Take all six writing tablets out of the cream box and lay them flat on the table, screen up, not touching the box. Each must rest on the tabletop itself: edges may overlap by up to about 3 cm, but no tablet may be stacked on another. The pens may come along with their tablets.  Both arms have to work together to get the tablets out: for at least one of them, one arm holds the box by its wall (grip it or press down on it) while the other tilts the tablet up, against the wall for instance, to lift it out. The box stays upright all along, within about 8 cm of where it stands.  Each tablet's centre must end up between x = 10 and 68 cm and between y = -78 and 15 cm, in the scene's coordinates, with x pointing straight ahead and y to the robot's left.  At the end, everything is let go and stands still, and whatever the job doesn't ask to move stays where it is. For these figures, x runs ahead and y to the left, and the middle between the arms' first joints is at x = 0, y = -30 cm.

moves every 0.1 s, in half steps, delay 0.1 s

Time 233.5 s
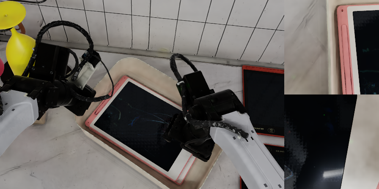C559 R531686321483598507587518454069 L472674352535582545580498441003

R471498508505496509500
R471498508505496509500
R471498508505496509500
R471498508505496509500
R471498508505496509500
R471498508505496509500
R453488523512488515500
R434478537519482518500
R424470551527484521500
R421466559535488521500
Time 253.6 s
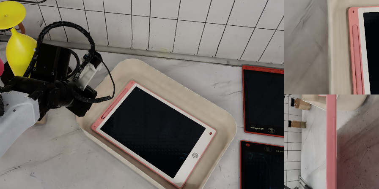C559 R546659250432543559549587492005 L472674352536582545580498440003

R498496498
hold
hold
hold
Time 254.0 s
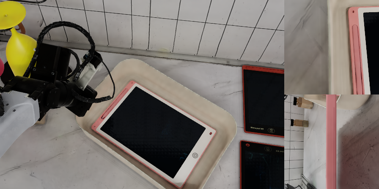C559 R545659250431542559548588493005 L472674352536582545580498440003

hold
hold
R494496501499500496531
R490494501499500494531
R498514502499502490522
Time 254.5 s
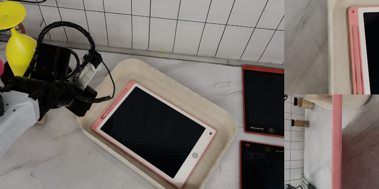C559 R545659250430542558547588493024 L472674352536582545580498440003

R511536505500504486500
R523564505499506480500
R527590502497506476500
R526610500494502473500
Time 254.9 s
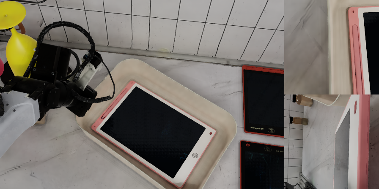C559 R544660250430543558548587494035 L472674352536582545580498440003

R526616500494500471500
R520598501495500462500
R514574502498500458500
R515546504504500453500
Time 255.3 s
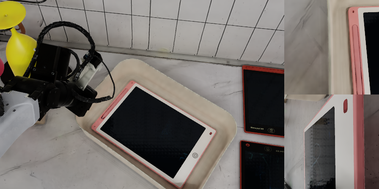C559 R546677249436554554558580488035 L472674352536582545580498440003

R523540505503502449500
R575532500501506449500
R619522496499506450500
R623518487497504460500
